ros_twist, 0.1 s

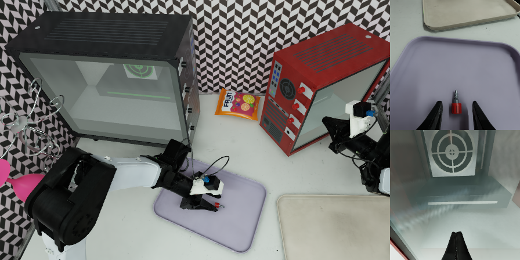R 489 -322 152, 86 51 -11, 51 -86 -2, 0. L 286 7 29, -19 -80 -57, -97 23 0, 38. Camera 2 -2 725, 62 9 -78, 5 -100 -8

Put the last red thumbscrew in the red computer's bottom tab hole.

right_twist: {linear: {x: 0.000, y: 0.000, z: 0.000}, angular: {x: 0.00, y: 0.00, z: 0.00}}
right_gripper: {position: 0.000}
left_twist: {linear: {x: 0.001, y: 0.003, z: 0.000}, angular: {x: 0.00, y: 0.00, z: 0.00}}
left_gripper: {position: 0.038}
